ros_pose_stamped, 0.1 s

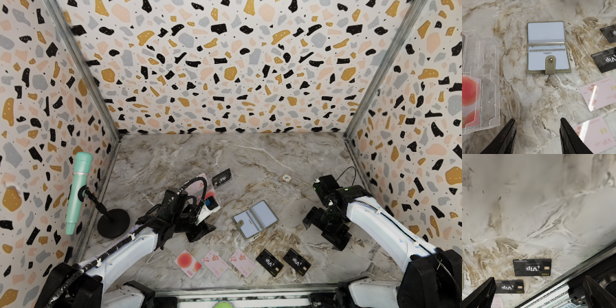R 184 -261 105, -2 0 -100, -71 -71 1, 91. L 235 112 111, 31 -65 -69, -90 -44 1, 44. Camera -129 60 893, 65 -3 -76, -3 -100 2
right_pose: {position: {x: 0.1842, y: -0.2605, z: 0.1051}, orientation: {x: 0.923, y: -0.384, z: -0.008, w: 0.004}}
right_gripper: {position: 0.0906}
left_pose: {position: {x: 0.2351, y: 0.1116, z: 0.1110}, orientation: {x: 0.783, y: -0.483, z: 0.331, w: 0.211}}
left_gripper: {position: 0.0439}

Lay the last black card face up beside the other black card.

finished: true
